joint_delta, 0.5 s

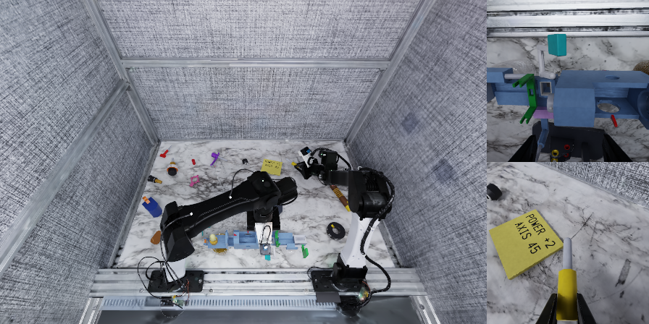R joints -2 119 67 13 -36 -24, 509 -226 59, 65 55 -53, 64 -77 -2, 16. L joints -64 106 106 -89 6 115, 131 -13 190, -8 -6 -99, -1 100 -6, 58. Camera -132 55 878, 63 0 -78, 0 -100 0

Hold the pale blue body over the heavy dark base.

R500501498499501501484 L500515463519501500499
